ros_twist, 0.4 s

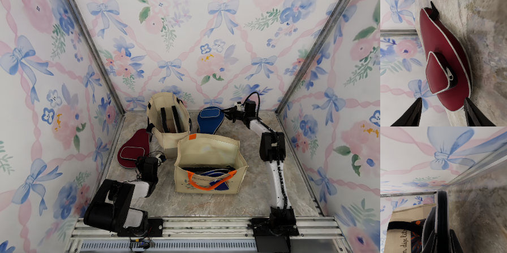R 657 -145 94, 52 81 -26, -10 -25 -96, 16. L 307 346 64, 74 49 -46, -38 -27 -89, 55. Camera -112 80 900, 63 0 -78, 0 -100 0

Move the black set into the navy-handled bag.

right_twist: {linear: {x: -0.004, y: -0.002, z: -0.026}, angular: {x: 0.01, y: 0.01, z: -0.01}}
right_gripper: {position: 0.029}
left_twist: {linear: {x: -0.008, y: -0.041, z: 0.139}, angular: {x: -0.15, y: 0.06, z: -0.10}}
left_gripper: {position: 0.051}
